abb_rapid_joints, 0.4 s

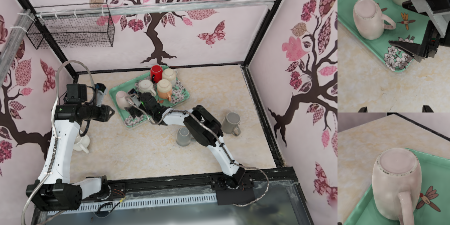R joints 47 132 88 21 -3 -1, 430 162 102, 60 70 -39, 76 -65 0, 92. L joints -2 72 75 -62 16 13, 302 246 244, 49 -27 -83, -36 -93 10, 45. Camera -130 -11 956, 49 -2 -87, -7 -100 -2
T_ROB_R: MoveAbsJ [47.2,131.5,87.8,21.0,-2.7,-1.2], vmax, fine, tool0;
T_ROB_R: g_MoveTo 92.4;
T_ROB_L: MoveAbsJ [-2.3,72.0,74.7,-61.7,15.8,13.5], vmax, fine, tool0;
T_ROB_L: g_MoveTo 45.4;

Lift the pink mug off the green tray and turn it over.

T_ROB_R: MoveAbsJ [47.7,132.8,88.6,22.5,-0.3,-0.3], vmax, fine, tool0;
T_ROB_R: g_MoveTo 93.0;
T_ROB_L: g_MoveTo 46.0;
